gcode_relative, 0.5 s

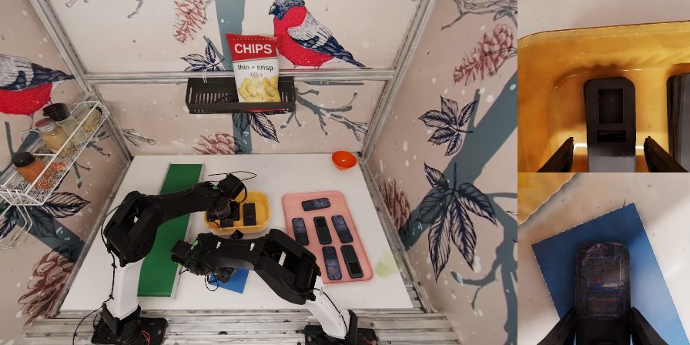R 196 41 32, 36 -19 -91, -55 -83 -4, 46. L 384 73 37, 34 3 -94, 9 -100 0, 62. Camera -131 -86 847, 68 4 -74, 4 -100 -1

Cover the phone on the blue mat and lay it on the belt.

T1 G91 G1 X0.6 Y0.2 Z0.3 A-0.1 B0.1 C0.3 S35.4
T2 G91 G1 X0.4 Y0.1 Z0.6 A0.0 B0.0 C0.0 S61.5
